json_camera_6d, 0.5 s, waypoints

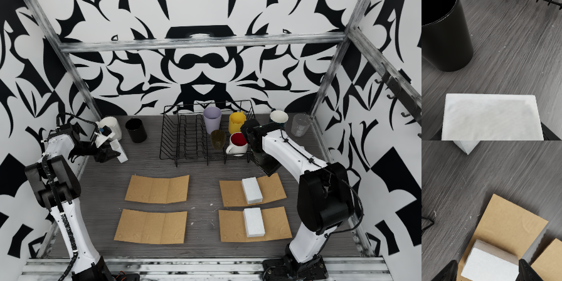R 214 99 848, 32 45 83, 60 59 -55, 58. L -431 40 1002, 65 7 75, 55 65 -53, 59. Camera 868, -3 -62 -78
{"right": {"position": [0.214, 0.099, 0.848], "rotation": [0.733, -0.676, 0.076, 0.598, 0.587, -0.546], "gripper": 0.058}, "left": {"position": [-0.431, 0.040, 1.002], "rotation": [0.524, -0.760, -0.385, 0.547, 0.646, -0.532], "gripper": 0.059}}

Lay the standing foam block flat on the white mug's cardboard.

{"right": {"position": [0.317, 0.011, 0.912], "rotation": [0.859, -0.325, -0.395, 0.024, 0.797, -0.603], "gripper": 0.056}, "left": {"position": [-0.430, 0.040, 1.003], "rotation": [0.524, -0.759, -0.386, 0.547, 0.647, -0.532], "gripper": 0.052}}
